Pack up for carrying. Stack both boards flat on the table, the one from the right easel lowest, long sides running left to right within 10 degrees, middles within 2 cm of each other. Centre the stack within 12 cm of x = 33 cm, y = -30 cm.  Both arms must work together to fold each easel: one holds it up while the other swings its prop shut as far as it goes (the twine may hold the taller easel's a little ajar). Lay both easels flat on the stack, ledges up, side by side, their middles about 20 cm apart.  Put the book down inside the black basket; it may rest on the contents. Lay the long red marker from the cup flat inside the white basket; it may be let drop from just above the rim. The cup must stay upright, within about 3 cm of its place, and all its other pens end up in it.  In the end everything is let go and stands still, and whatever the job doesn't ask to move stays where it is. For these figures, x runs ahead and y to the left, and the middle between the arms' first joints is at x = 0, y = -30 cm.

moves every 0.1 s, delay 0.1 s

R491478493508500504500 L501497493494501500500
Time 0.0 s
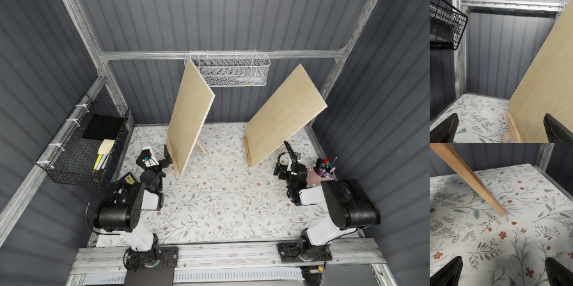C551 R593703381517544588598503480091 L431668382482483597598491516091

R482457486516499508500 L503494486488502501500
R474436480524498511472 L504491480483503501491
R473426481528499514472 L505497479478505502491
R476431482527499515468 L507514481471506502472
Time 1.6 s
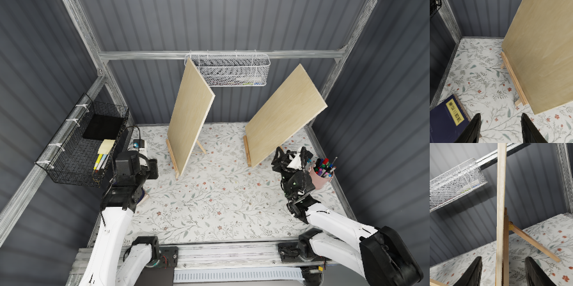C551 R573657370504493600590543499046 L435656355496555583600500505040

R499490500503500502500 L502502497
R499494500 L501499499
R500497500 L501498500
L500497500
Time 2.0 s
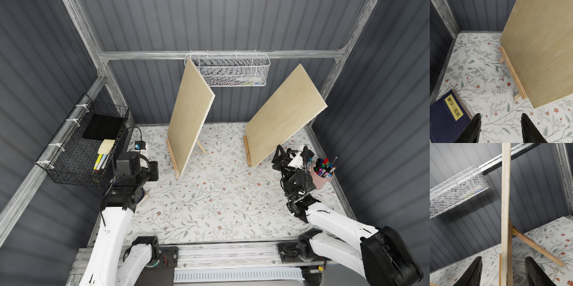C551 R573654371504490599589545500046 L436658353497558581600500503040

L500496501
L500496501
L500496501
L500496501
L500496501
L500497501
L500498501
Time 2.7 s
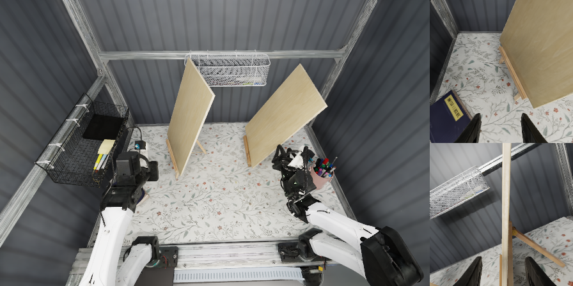C551 R573654371504490599589545501046 L436658353498558582600500503040

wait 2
R499499506501499500500
R498497513
R497497521
R496496525
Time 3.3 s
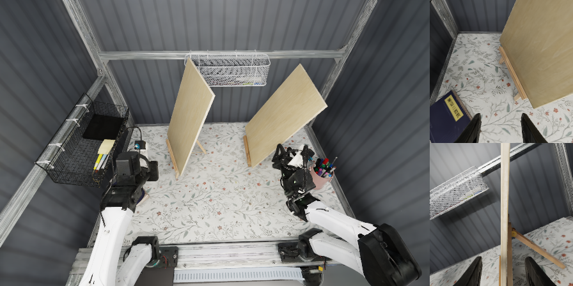C551 R573654373505490599589545500046 L436658353498558582600500503040

R497496527
R497497527502498500500
R497498520502497500500
R496499517501497500500
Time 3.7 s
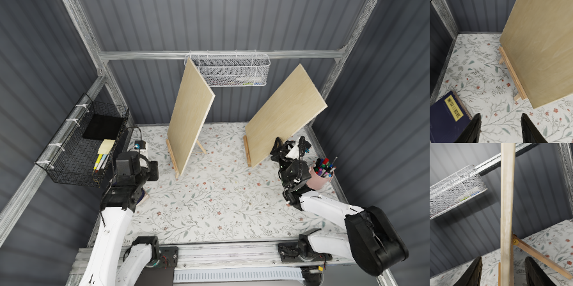C551 R573654381506490599589545499046 L436658354498558582600500503040

R497498514
R497498515
R497501514
R497502512
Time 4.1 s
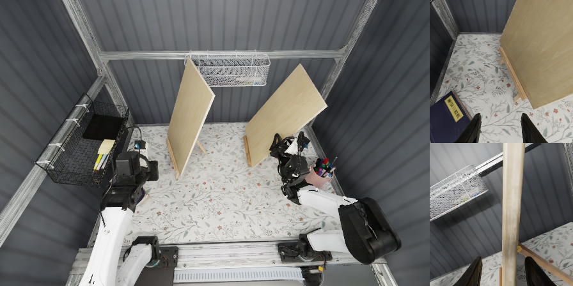C551 R573653386505489599589545501046 L436657354498557582600500503040

R497502511
R498502510500499500500
R498503511499500499500
R499504509
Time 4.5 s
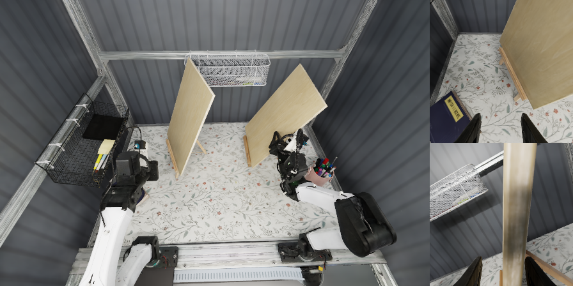C551 R573653389504489599589545501046 L436657354498557582600500503040

R499503506
R500504503
R499505503499500500460
R499505503499500500460
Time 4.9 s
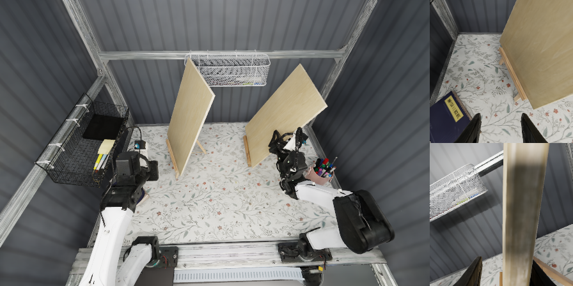C551 R573652390505489599589545501036 L436657354498557582600500503040

R499505503499500499475
R499503502499499499492
R498503502499499499492
R498503501499499499492
